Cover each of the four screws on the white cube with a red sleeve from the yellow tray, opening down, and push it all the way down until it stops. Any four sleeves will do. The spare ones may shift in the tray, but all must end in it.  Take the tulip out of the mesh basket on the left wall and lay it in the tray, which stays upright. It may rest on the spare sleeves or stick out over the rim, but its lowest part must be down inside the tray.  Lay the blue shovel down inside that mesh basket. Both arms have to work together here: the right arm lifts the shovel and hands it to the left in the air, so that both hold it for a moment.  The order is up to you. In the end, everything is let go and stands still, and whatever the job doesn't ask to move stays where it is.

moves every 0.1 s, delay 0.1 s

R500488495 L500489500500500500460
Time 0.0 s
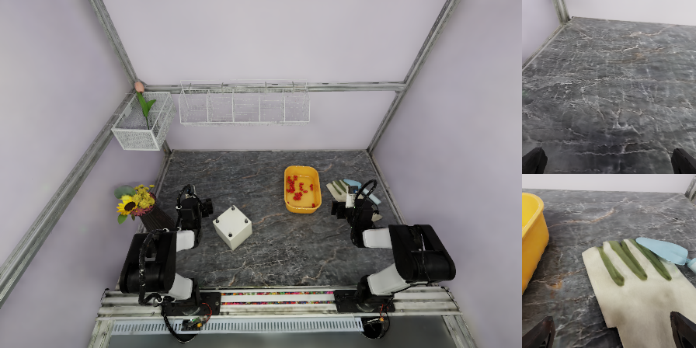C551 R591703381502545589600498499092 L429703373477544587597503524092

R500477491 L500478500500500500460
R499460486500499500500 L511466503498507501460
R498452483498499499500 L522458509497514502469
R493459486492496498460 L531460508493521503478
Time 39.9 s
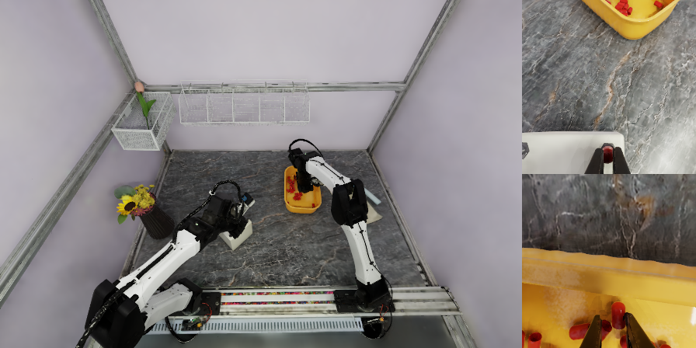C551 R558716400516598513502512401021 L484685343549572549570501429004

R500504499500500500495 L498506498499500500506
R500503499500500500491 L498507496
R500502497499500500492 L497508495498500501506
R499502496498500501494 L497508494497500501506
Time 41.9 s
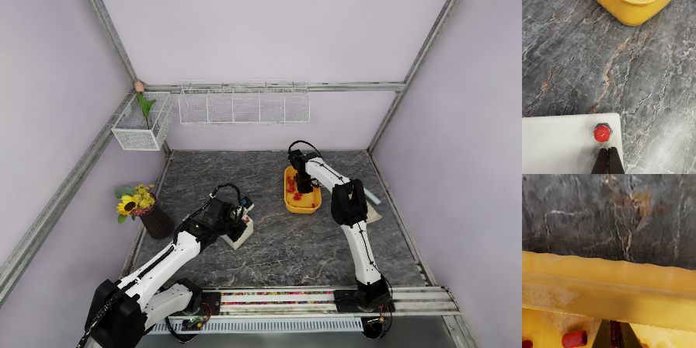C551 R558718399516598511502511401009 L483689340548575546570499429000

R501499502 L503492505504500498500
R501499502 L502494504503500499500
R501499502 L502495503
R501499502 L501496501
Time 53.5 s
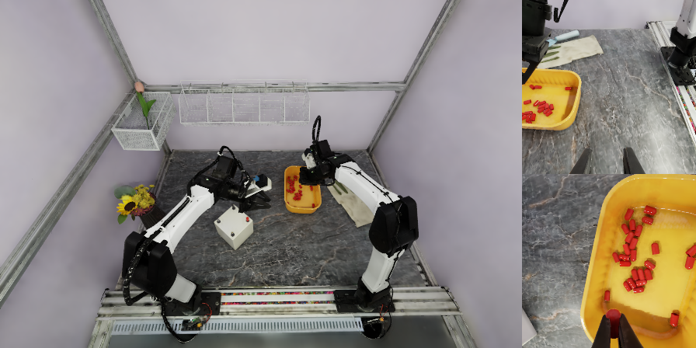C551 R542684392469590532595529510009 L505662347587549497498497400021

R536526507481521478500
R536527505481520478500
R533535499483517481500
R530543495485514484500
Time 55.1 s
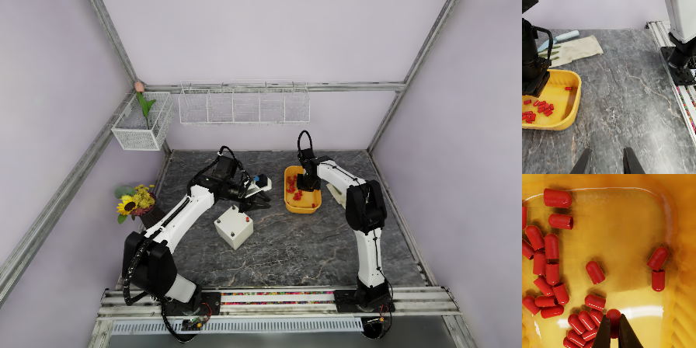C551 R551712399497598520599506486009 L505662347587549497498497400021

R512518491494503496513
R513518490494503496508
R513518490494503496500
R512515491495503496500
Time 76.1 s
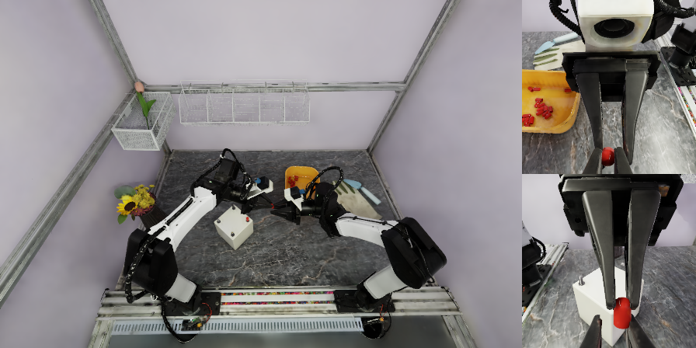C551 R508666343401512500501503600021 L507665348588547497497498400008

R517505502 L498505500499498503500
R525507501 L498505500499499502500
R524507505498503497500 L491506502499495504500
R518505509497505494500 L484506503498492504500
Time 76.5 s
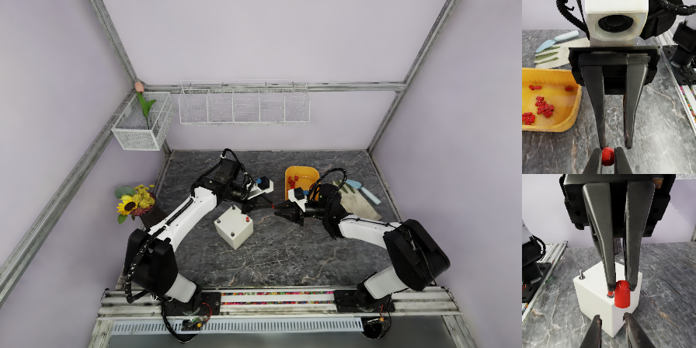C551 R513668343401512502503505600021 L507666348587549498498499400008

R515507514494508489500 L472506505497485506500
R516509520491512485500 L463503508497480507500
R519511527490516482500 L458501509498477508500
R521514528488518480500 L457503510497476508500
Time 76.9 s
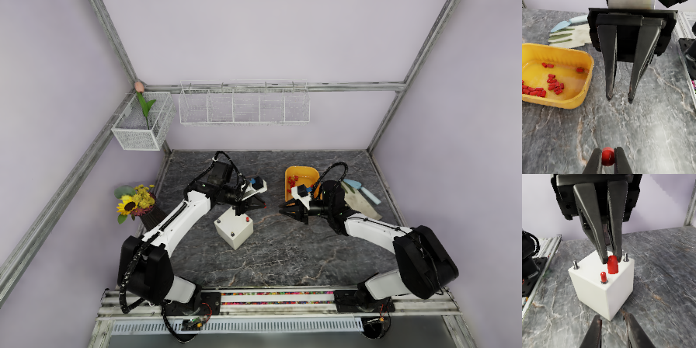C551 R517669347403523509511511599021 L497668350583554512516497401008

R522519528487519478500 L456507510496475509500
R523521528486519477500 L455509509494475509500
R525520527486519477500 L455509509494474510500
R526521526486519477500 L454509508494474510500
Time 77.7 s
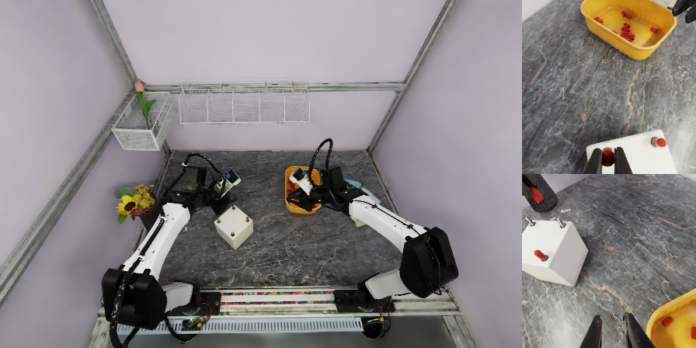C551 R525675364425560528549521585021 L471671357557569545563499422008

R529524523483519477500 L489520500496489504500
R530523523483520477500 L498520502499493502500
R531523521483520477500 L502512502501496501500
R531523521483520477500 L503504502
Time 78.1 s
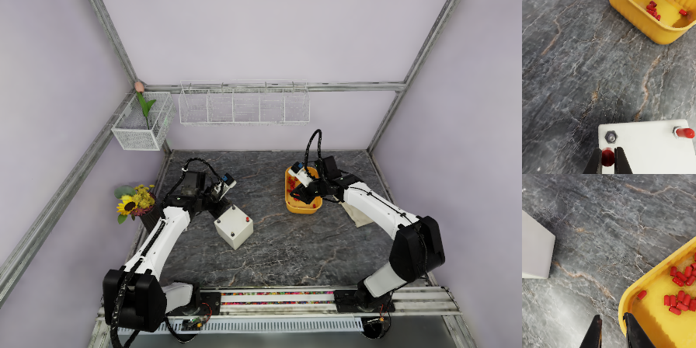C551 R530679372444577530566520572021 L468679356549574546570498428008

R531522520483520477500 L502496503503499500500
R531522519483520477500 L501495502
R532521517483519477500 L501496500
R532521516482519477500 L501497499
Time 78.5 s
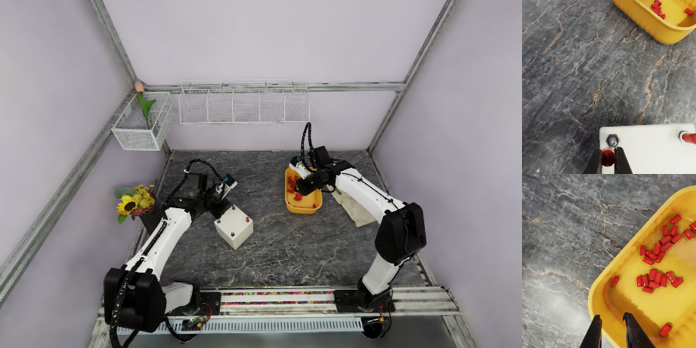C551 R536684381465589527581515557021 L468679357549573548571499429008

R532523513483518478500 L501497499
R532525510484516480500 L501497499
R529523503487513484500
R526521500490509488500
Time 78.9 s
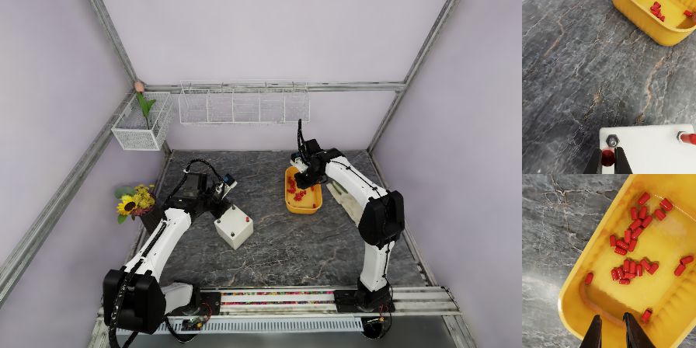C551 R541689386482596520590507544021 L468678357549572549571500429008

R522519499493506492500
R519517501495504494500
R517519502496503495500
R515521502495503495500
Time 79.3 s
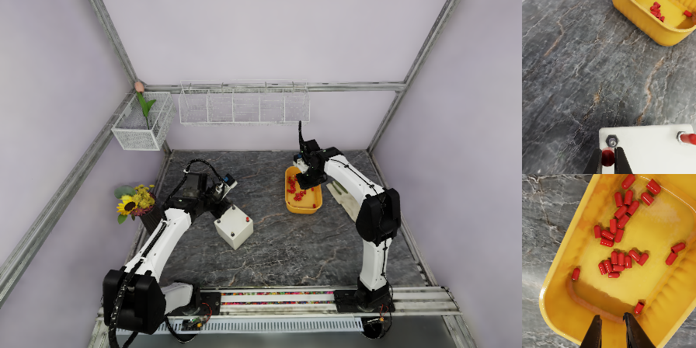C551 R545691386487597518591505540021 L468678357549572549571500429008

R514523502495502495500
R514522503496502495500
R513521502496502496500
R512519501496501496500
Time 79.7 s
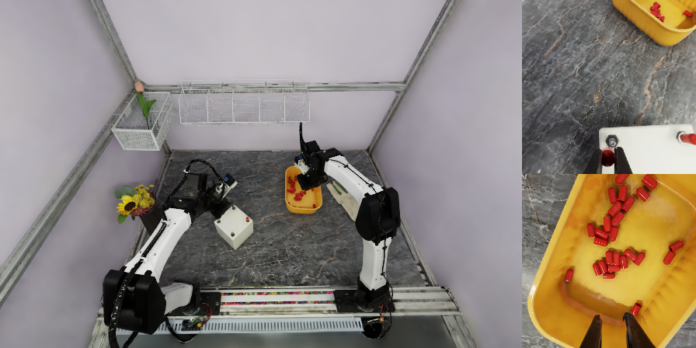C551 R546694387488598517592504539021 L468678357549572549571500429008

R511516501497501496500
R510515501497501496500
R510515500496501496500
R510513500496501496500
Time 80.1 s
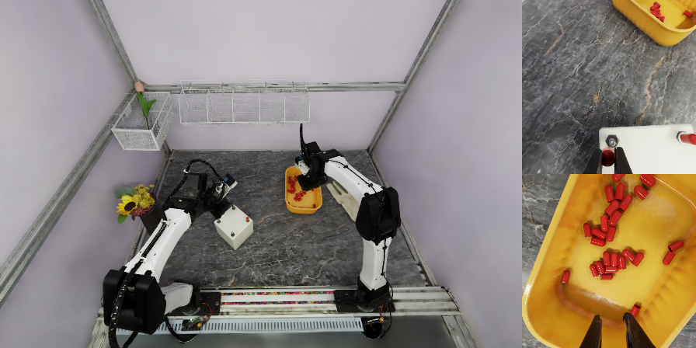C551 R546695387488598517592504539021 L468678357549572549571500429008

R510513500496501496500
R509511500497500497500
R506507499498500498500
R503502498
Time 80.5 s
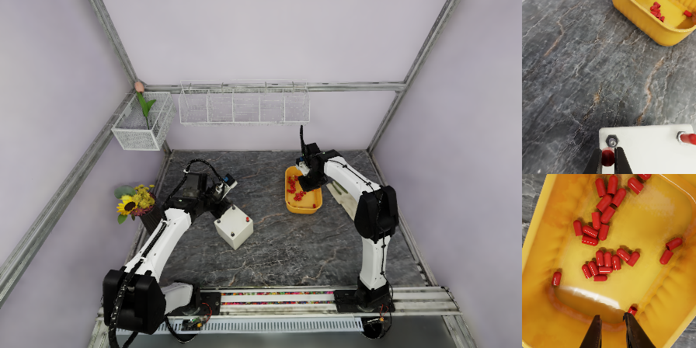C551 R549698388491598515593503537021 L468678357549572549571500429008

R501501497
R500501497
R500501498
hold
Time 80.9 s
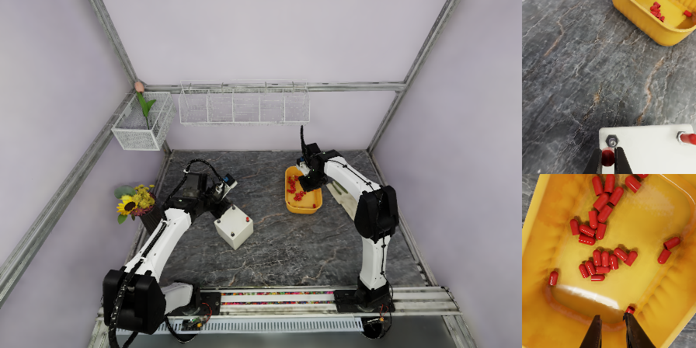C551 R549698388491598515592502538021 L468678357549572549571500429008

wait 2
R500501502500503500500 L502502500
R501502505500507500500 L504504501
R502506511500514500500 L506506502
R503509516500520500500 L505508503
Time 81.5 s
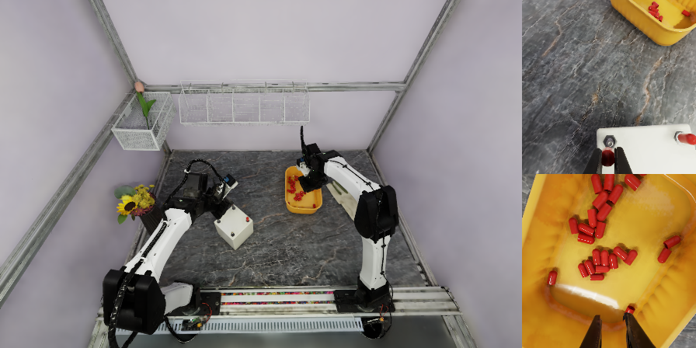C551 R549699388492599514594502535021 L470678357550572548570500428008

R504509521500525500500 L502509503
R506506524502527501500 L500510503
R507504525503529501500 L499509504
R507504524503529501500 L499508504
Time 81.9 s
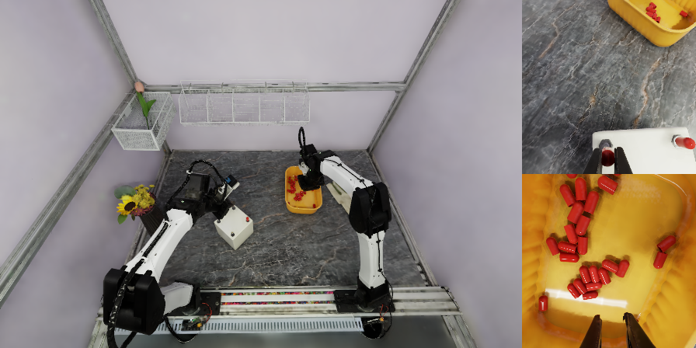C551 R551704393496599514599502515021 L470679357550572548570500428008

R506505524502529501500 L499507503
R506506523502529500500 L499507503
R506508518502524500500 L499507502
R506510513502519500500 L500506502
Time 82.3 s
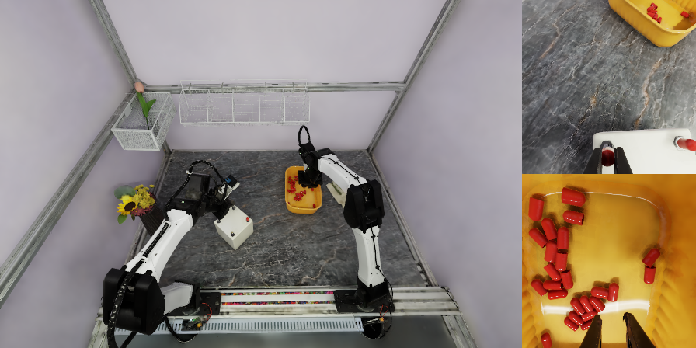C551 R553708400500599515600502490021 L470680357550572549570500429008

R505508509502514500500 L500505502
R503507508502509500500 L500503501
R502508507502506500500
R501510507502505500500
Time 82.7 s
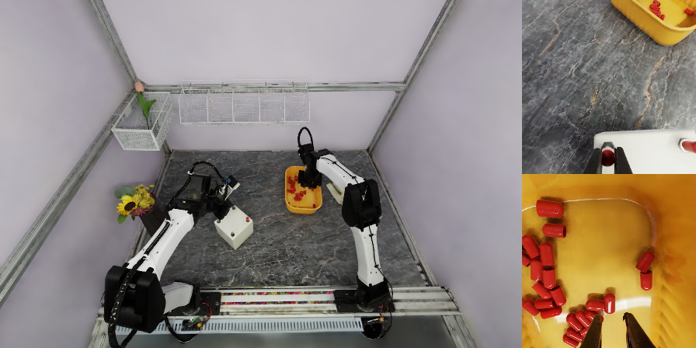C551 R554710400501599514598501482021 L470681357549572549571500429008

R502511506502504500500
R502513505501504500500
R502510505501503500500
R502507506502503500500
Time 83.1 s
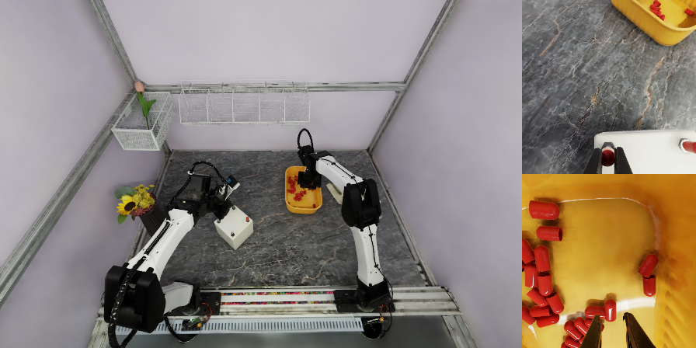C551 R554712400501599514598501481021 L470681357549572549571500429008

R501504505502503500500
R501503504502503500500
R501502505502503500500
R501501505502503500500
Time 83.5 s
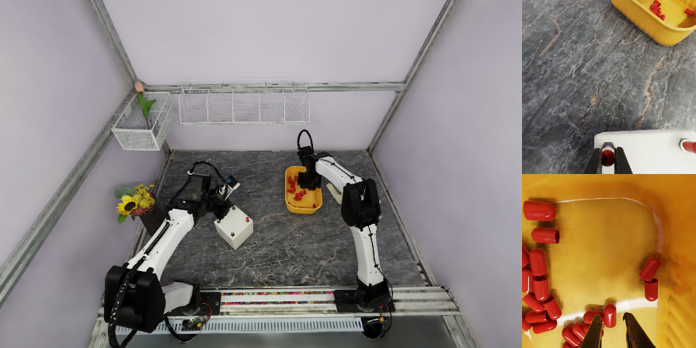C551 R554713401501599515598502481021 L470681357549572549571500429008

R501501504
R501501503
R502501501
hold
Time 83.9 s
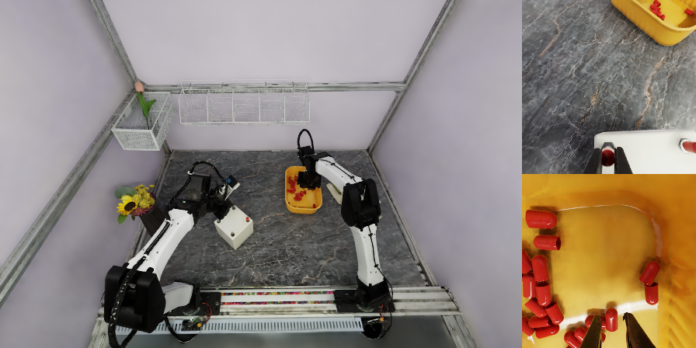C551 R554713402502599516598502479021 L470681357549572549571500429008

hold
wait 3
R500501501 L500501500
R499502502
R500505503 L500502500
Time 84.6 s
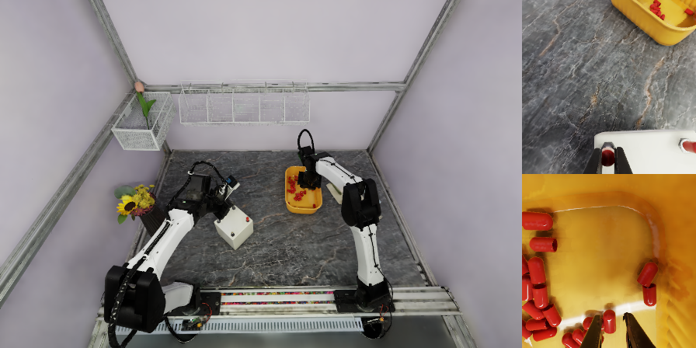C551 R555714402502599516598501479021 L470681357549573548571500429008

R499505504 L500502500
R499504503 L500502500
R498504501 L500502501
R498502497 L500500502
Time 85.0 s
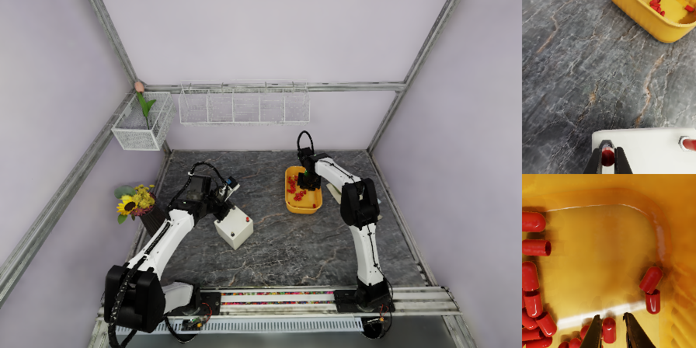C551 R555716402502599515598501478021 L470682357549573548571499429008

R497501492 L500500503
R496496491 L500500503
R496494490 L501501502
R496494491 L501501502
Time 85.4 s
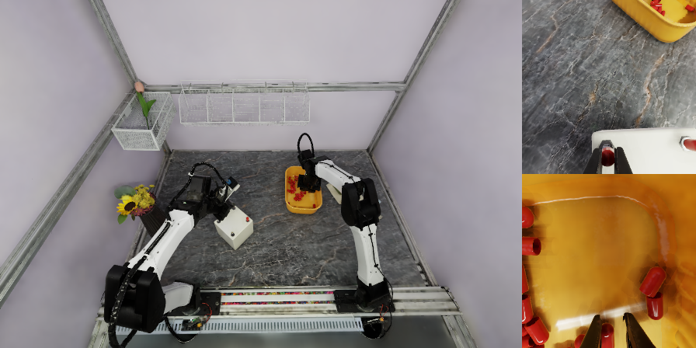C551 R555718401502599517597502478021 L470682357549573548570500429008

R496494488 L500502502
R495494485 L500503501
R495494484 L500503501
R495494485497499499500 L500504501
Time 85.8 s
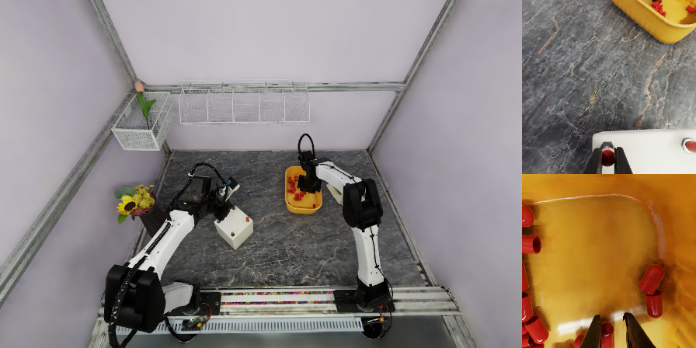C551 R555718400502598518597502477021 L470683357549572549570500429008

R495494487497499499500 L500505500
R495494488497498500500 L500505500
R495494488497498500500 L500503500
R495494489497498500500 L500502500
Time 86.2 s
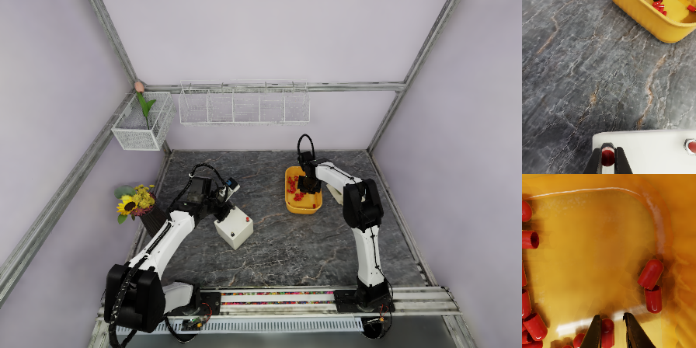C551 R555718400503598519597502477021 L470684357549572549570500429008

R496494489497498500500
R496494489497498500500
R497494492
R498494497
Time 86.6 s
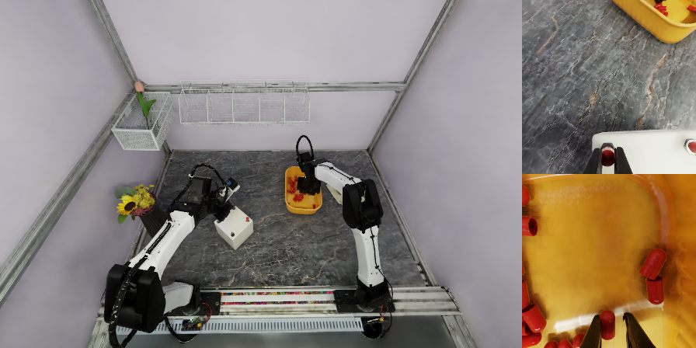C551 R554718397504599515598499478021 L470684357549572549570500429008

R499494501
R499494504503500502500
R499494506503500502500
R499495507503500501500
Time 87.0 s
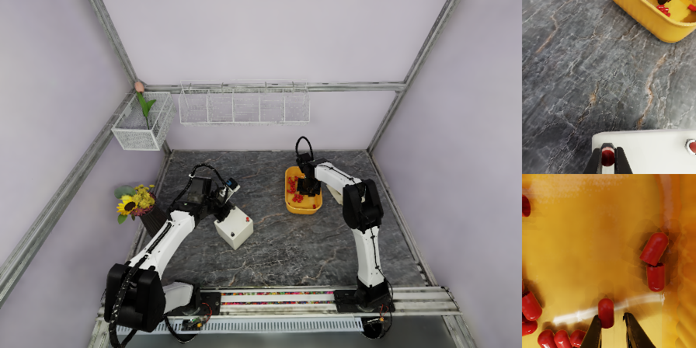C551 R554718395503599513598500478021 L470684357549572549570500429008

R499496508504500501500
R499496508503500501500
R500496507
R500497505
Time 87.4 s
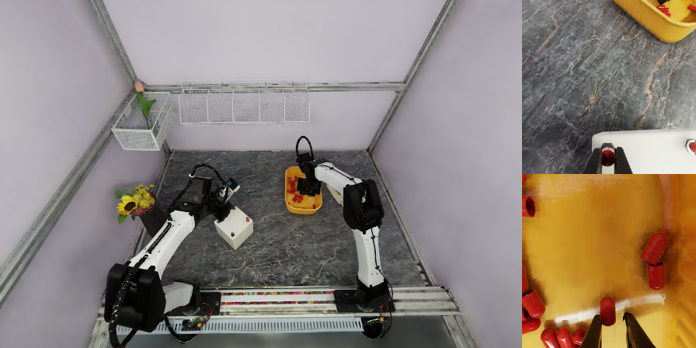C551 R554718395503599514598500478021 L470684357549572549570500429008

R499497504
R498497504
R499498503
hold
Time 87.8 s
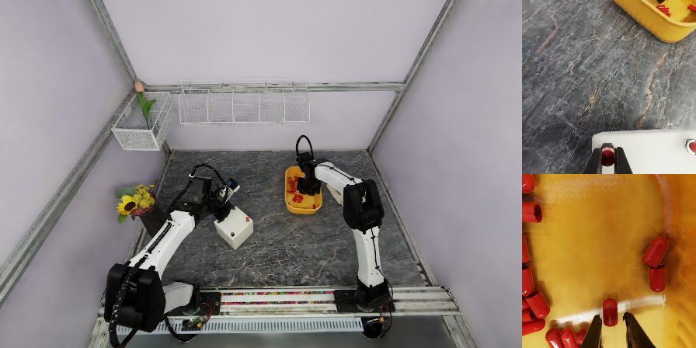C551 R554717396502599515598501478021 L470684357549572549570500429008

hold
R500502499
R500502499
R501502499
R501502499
R500502499
R499502496 L500502500
R499503494 L500503500
R500505495 L500505500
R502508495 L500506500
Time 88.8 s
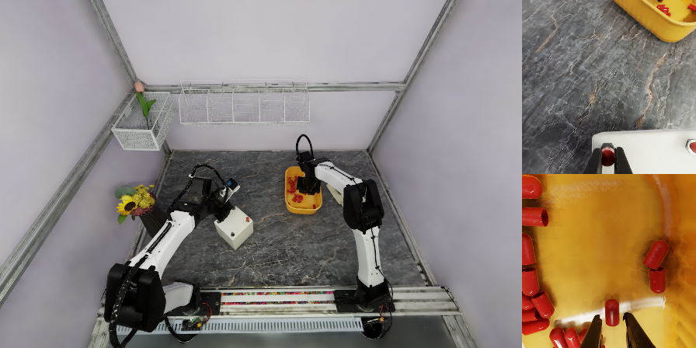C551 R554717397502599515598501479021 L470685357549572549570500429008

R501507496 L500506500
R501505496 L500505500
R501504496 L499505500
R501504496 L499506499
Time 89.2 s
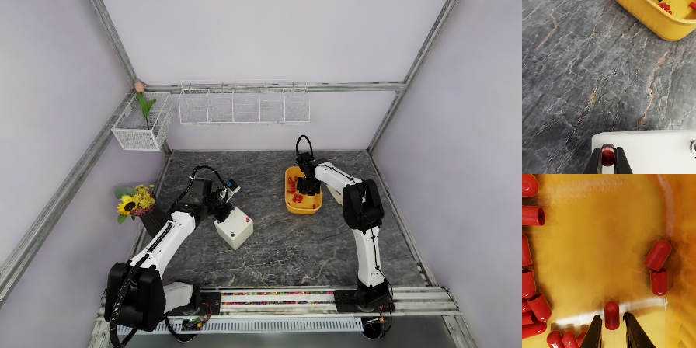C551 R554717397502599516598501479021 L470686357549573548570500429008

R501504495499501499495 L499505498
R501504495499501499495 L500505498
R501503496499501499491 L499505497
R501501498500501500492 L499505497
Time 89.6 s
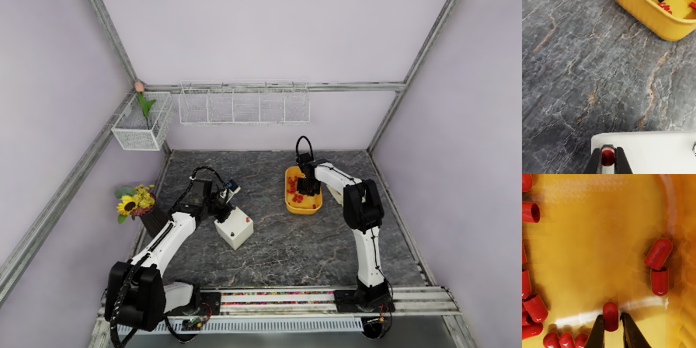C551 R554718396502599515598501479014 L471686357550572549570500429008

R501500498500501500494 L498505496
R501500498500501500495 L498505496
R500500499500501500495 L498505496
R500500500500500500495 L498505496
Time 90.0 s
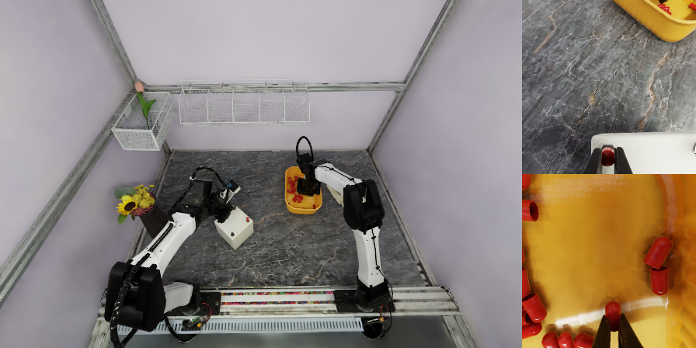C551 R554718396502599516598501478009 L471686357550571550570501429008

R500500500500500500506 L498504496
L498504496
L498504496
L498504496
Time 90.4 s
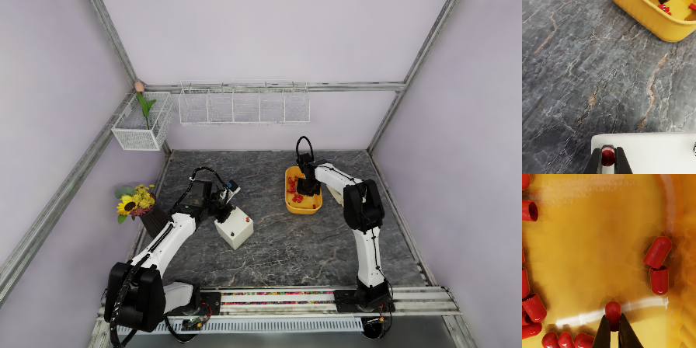C551 R554718396502599516598501478009 L471687357550571550570501429008

L498504496
L498504497
L499504497
L499503498
L499503498
L499503498
L499503498
L499503498
L499503498
L499503498
L499502498
L499502498
R500493500 L500500499499500500514
R500485499 L500498501499500500514
R500471503 L501496502500500500509
R500457507 L504485512506501498500
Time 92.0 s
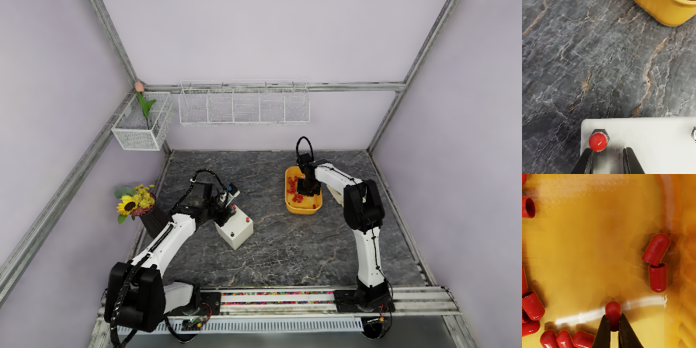C551 R554717395503599514598500478009 L470690354548575545571497429021

R499458510 L504485513506501498500
R500459509502499501500 L504483514507501498500
R503462507 L504482514507500498500
R503467506499498500500 L504481514507500498500
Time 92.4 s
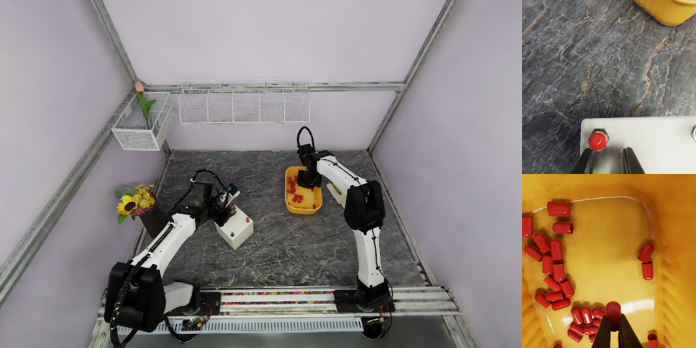C551 R553703399501598518598503478009 L469690354548576544570497429021

R498474501501494504500 L504468513507500498500
R495491490500490507500 L504453514507500498500
R490496480502486511500 L513443513509506495500
R485488482508484516500 L522440512511511492500
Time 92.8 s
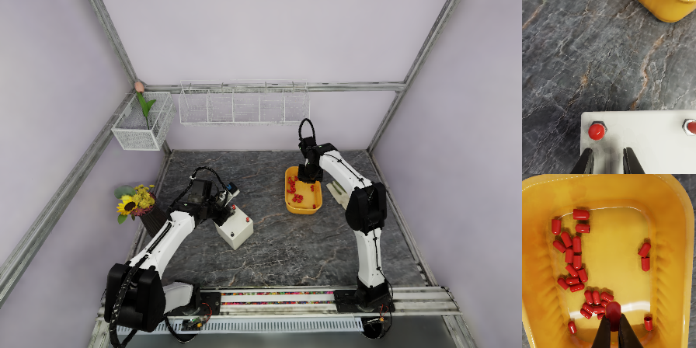C551 R551698396495598518599507485009 L469684354547578543571496429021

R480480487514483520500 L533453504511519489500
R476479493517482522500 L541462499511524487500
R474481495518482522500 L547467497511528485500
R473484496518481521500 L550464498513530484500
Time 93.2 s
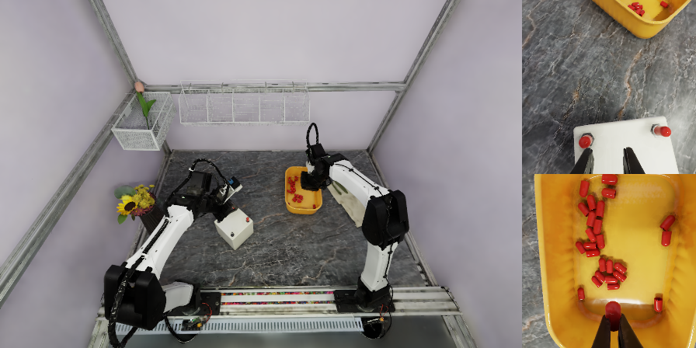C551 R546693386476594525597525500009 L475679351557575534559492419021

R474483496519480520500 L551460499514530482500
R474481496520480519500 L551459498515531482500
R474479495521479519500 L551459497515531481500
R474478494521479519500 L550460496515531481500
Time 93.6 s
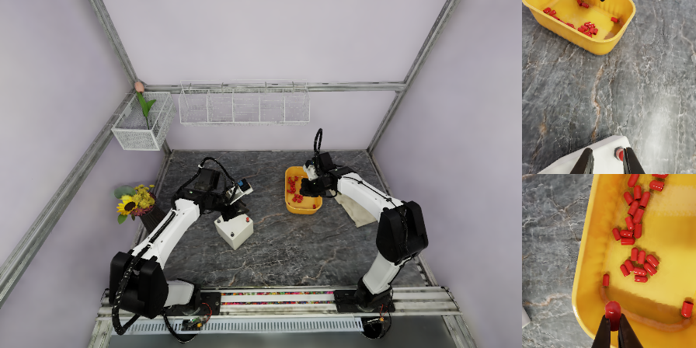C551 R540690380456584531590539520009 L487676349572567518535488407021

R474477493521479519500 L549460495515530481500
R474477492521479519500 L547459495514529481500
R474476492522479518500 L543457497513523482500
R474476491523478517500 L538455499512518484500
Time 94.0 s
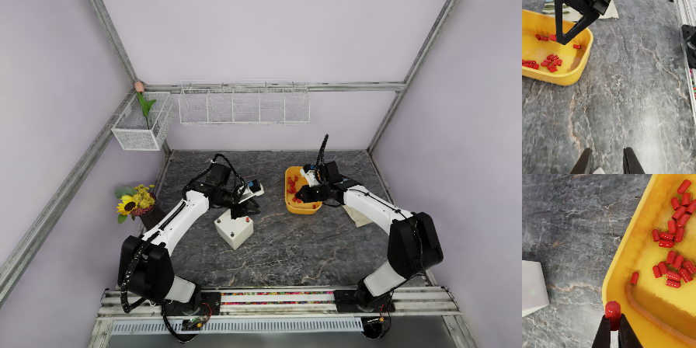C551 R535687373439572533578548540009 L498672347581559501510488401021

R475475490524478516500 L528460500511512487500
R475475489525478516500 L520466503510509488500
R476474488525478516500 L514473504509506490500
R475474487526478516500 L512476505509505491500
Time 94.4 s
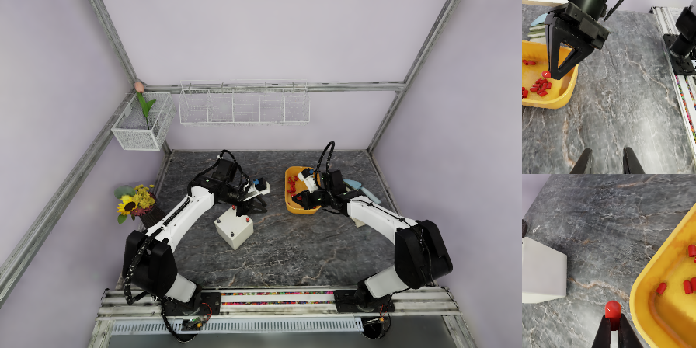C551 R530684367425557532563549560009 L502669346583556497503490401021

R475473485526478515500 L512475506509504491500
R475473483526478515500 L512475506509504491500
R476472483527478515500 L511477506509504491500
R477473482527478514500 L509483506507503493500
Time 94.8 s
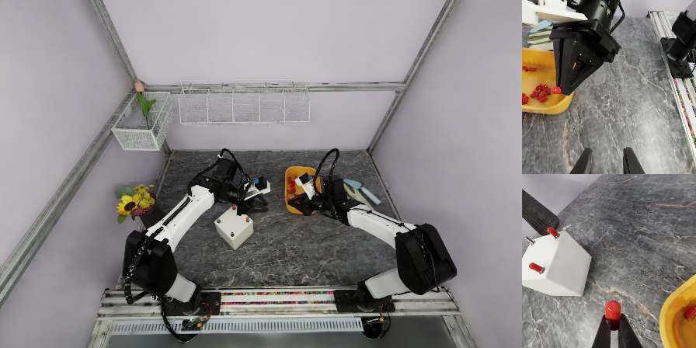C551 R524680361414542527545543578009 L504665346585552496500493400021

R479474482528478514500 L505490504505502496500
R479474481528478513500 L503495503503501498500
R480476480528479513500 L501499502
R480479479527479512500
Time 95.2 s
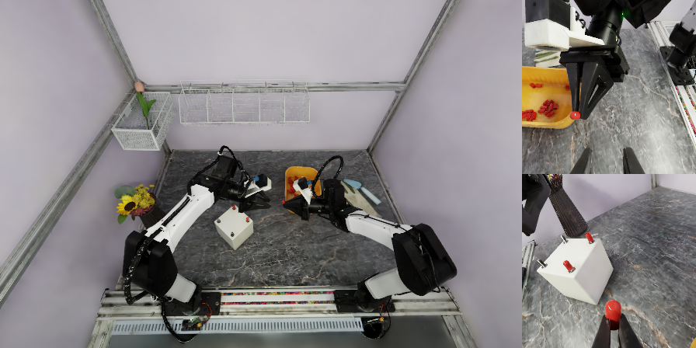C551 R519674354406527518526528593009 L505662348587549497498497400021

R480484479524481511500 L499502501
R481487482521483509500 L499502500
R485490486517486508500 L499502500
R487491491512490505500
